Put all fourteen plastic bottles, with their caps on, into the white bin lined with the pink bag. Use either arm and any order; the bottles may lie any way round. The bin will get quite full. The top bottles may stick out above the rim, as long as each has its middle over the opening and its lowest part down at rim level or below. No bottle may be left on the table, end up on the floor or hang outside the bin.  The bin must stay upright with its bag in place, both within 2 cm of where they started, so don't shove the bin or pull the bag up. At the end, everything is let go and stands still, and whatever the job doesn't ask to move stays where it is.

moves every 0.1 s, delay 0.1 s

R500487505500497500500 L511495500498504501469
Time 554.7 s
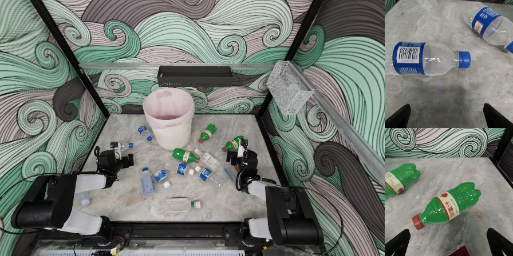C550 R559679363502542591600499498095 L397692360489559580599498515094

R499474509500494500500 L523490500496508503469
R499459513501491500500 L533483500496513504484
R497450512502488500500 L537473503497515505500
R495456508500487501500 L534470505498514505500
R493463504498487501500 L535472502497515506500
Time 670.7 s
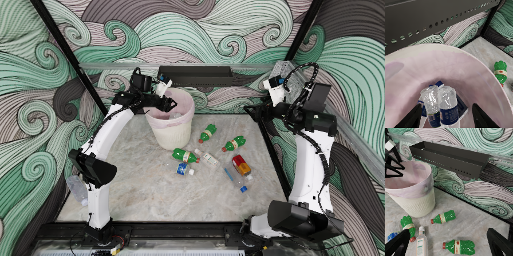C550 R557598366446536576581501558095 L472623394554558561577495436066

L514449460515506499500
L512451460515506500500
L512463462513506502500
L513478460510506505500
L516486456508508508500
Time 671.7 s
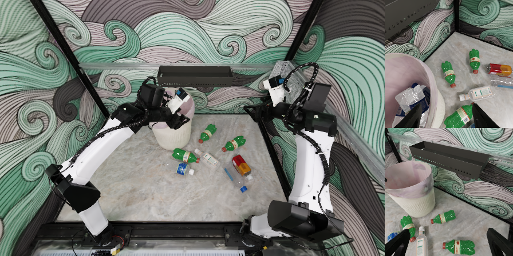C550 R557598366446536576581501558095 L489616365562556555558514420066

L501521464498512517500
L500529467497514518500
L499535469496516519500
L497528477497512515500
L498532479496513516500
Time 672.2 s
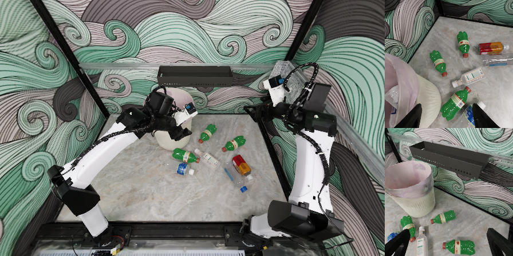C550 R557598366446536576581501558095 L491625355558569544541522411066

L499538479494515517500
L499547478493519519500
L499550477492521519500
L497547476492523518500
L496546475491523518500
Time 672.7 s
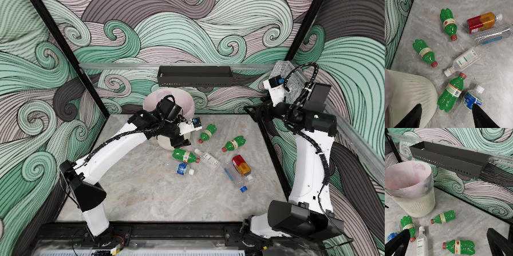C550 R557598366446536576581501558095 L492640351550581530519524405066

L494546474490524518500
L493545475490525517500
L492541475491525516500
L492535477492525514500
L493521480493519510500
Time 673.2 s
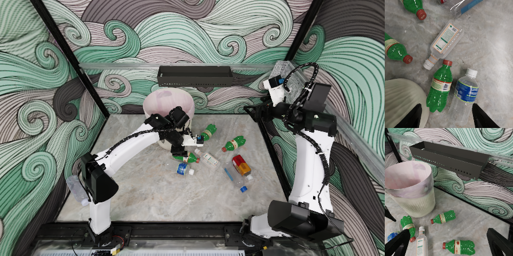C550 R557598366446536576581501558095 L490659347537592510488516402066

L493517481493517508500
L494514482493516507500
L494513482493515507500
L494512483493513507500
L494510483493511506500
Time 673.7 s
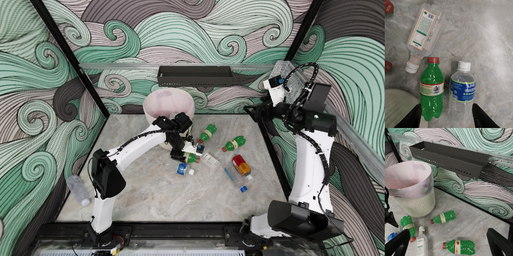C550 R557598366446536576581501558095 L489668345530596501470510405066

L494506484494510505500
L494504485494509505500
L495504485494508505500
L495505485494507505500
L494506485494507505500
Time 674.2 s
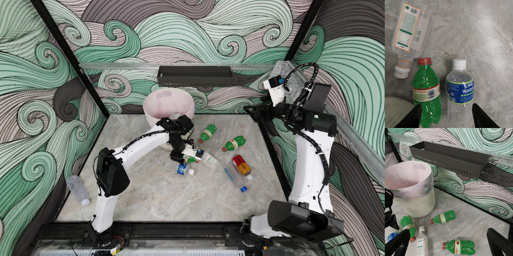C550 R557598366446536576581501558095 L489671343526597496461507408066

L494504485494506505500
L494502486494504504500
L494500487494503504500
L494498487495502503500
L495497487495502503500
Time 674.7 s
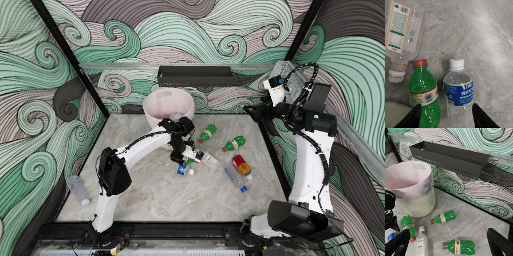C550 R557598366446536576581501558095 L488673343524597495458506409066

L495497487495502503500
L495497488495501503500
L496498491496501502500
L497500493497500502500
L498501496
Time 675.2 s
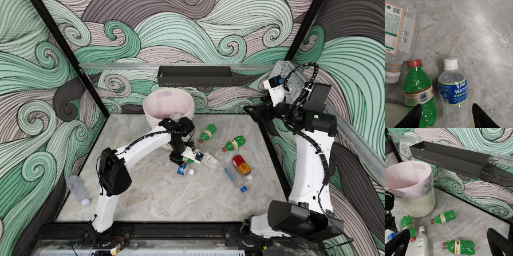C550 R557598366446536576581501558095 L487672340522597491457502410066

hold
hold
hold
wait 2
L506509498501497503500
L512519496502493507500
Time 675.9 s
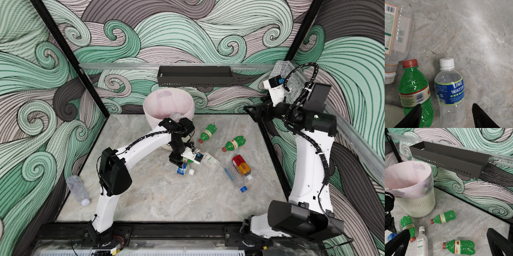C550 R557598366446536576581501558095 L487672339521597490457500410066

L517532494505491511500
L518540495507489514500
L512535500508489513500
L506538504509491513500
L503540507509493514500
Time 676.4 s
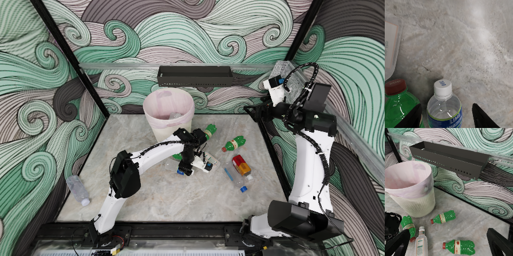C550 R557598366446536576581501558095 L496685334509599493462497407066

L500538508508495511500
L497534508506496508500
L496519508506497504500
L493509508505498503500
L493506507504498503500
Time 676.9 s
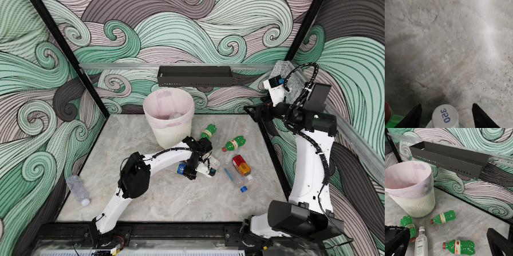C550 R557598366446536576581501558095 L498695334502600497466498406066

L492504505503499503500
L492504505503499503500
L491504504503499503500
L493503504502499503460
L495500503502499502460
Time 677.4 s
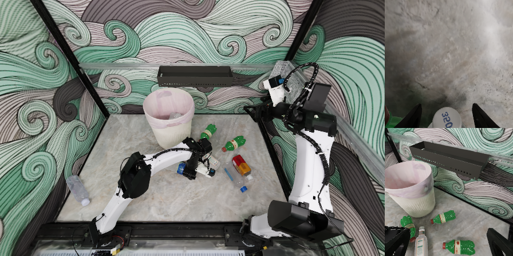C550 R557598366446536576581501558095 L496697335500600499466499406048

L499497503502499500469
L500497501501499500488
L500497500500500500490
L500497500500500500490
L500497500500500499490
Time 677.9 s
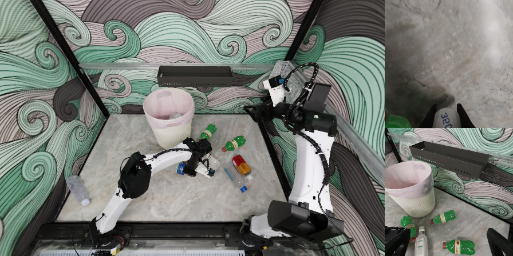C550 R557598366446536576581501558095 L496697336499600500467500406028

L500490500
L501482500
L501468499
L502453500
L502459501
L499473498
L496487496
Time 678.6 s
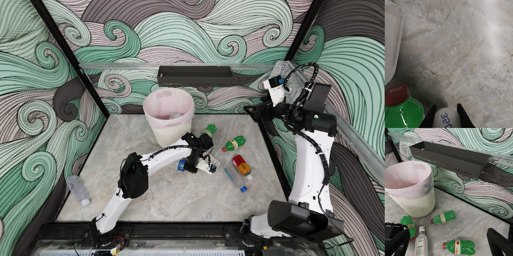C550 R557598366446536576581501558095 L497688336501600501467502406028

L498490497
L500490499
L501490499
L502490500
L503491501
